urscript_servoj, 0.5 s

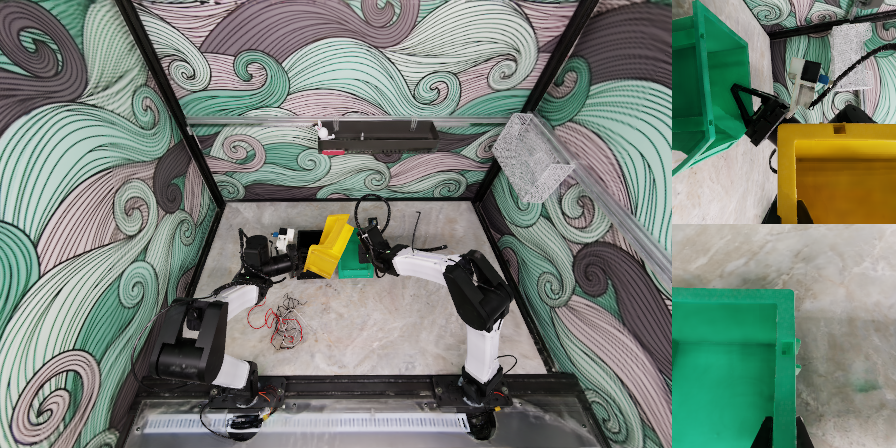R joints 37 114 71 -8 22 25, 433 -57 78, 71 6 -70, 7 -100 -1, 11. L joints -6 84 34 31 57 -65, 333 121 189, 41 -89 -18, -7 -23 97, 9. Camera -129 61 880, 64 0 -76, 0 -100 0
servoj([0.6476, 1.9839, 1.2398, -0.1341, 0.3856, 0.4433]) # right
rq_move(224) # right
servoj([-0.1103, 1.4709, 0.5948, 0.5353, 0.9950, -1.1260]) # left
rq_move(230) # left

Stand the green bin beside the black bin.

servoj([0.6839, 2.0616, 1.2700, -0.0988, 0.4269, 0.4906]) # right
rq_move(254) # right
servoj([-0.0771, 1.3807, 0.5159, 0.6366, 0.9221, -1.2813]) # left
rq_move(255) # left
